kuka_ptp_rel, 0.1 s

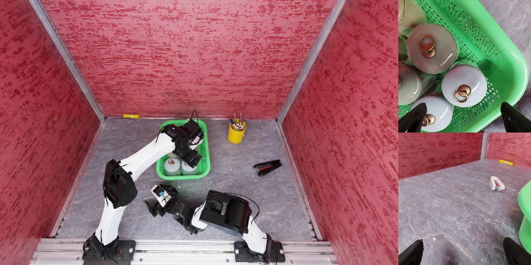R joints 70 121 44 62 17 5, 214 145 71, 58 77 -25, 80 -60 0, 89. L joints -40 125 120 -72 0 -1, 363 -5 150, 18 -15 -97, -64 -77 0, 89. Camera -96 -51 923, 62 0 -78, 1 -100 1

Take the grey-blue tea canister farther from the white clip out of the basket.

R: PTP_REL {A1 0.08, A2 0.43, A3 0.63, A4 -0.08, A5 -0.12, A6 -0.09}
